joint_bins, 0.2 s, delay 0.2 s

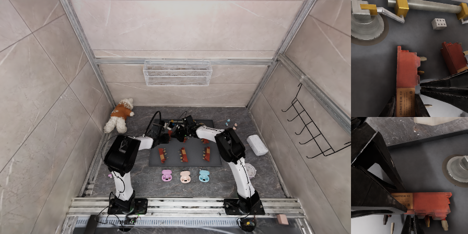R joints 34 134 92 -9 -32 -31, 428 78 37, 17 74 -65, 97 -24 -2, 4. L joints -20 108 54 6 11 -18, 416 117 35, 54 -41 -74, -22 -91 35, 23. Camera -121 62 902, 64 0 -77, 0 -100 1

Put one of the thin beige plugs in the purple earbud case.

125 120 119 126 126 124 0 126 128 127 131 128 126 49
